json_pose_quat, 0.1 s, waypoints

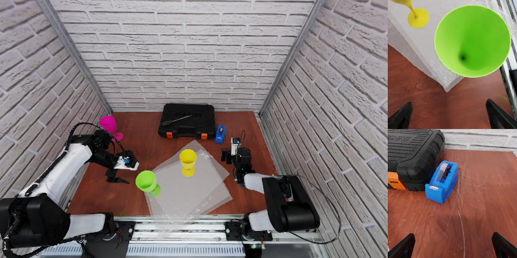R 381 -279 78, 88 6 -47, 8 -100 4, 94. L 214 224 162, -4 -55 -83, -98 18 -7, 93. Camera -52 -54 805, 63 -1 -78, 0 -100 1
{"right": {"position": [0.381, -0.279, 0.078], "rotation": [0.006, -0.856, -0.044, -0.515], "gripper": 0.094}, "left": {"position": [0.214, 0.224, 0.162], "rotation": [0.200, 0.604, -0.742, 0.209], "gripper": 0.093}}

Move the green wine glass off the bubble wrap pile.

{"right": {"position": [0.381, -0.279, 0.079]}, "left": {"position": [0.176, 0.153, 0.142], "rotation": [0.263, 0.480, -0.824, 0.144], "gripper": 0.094}}
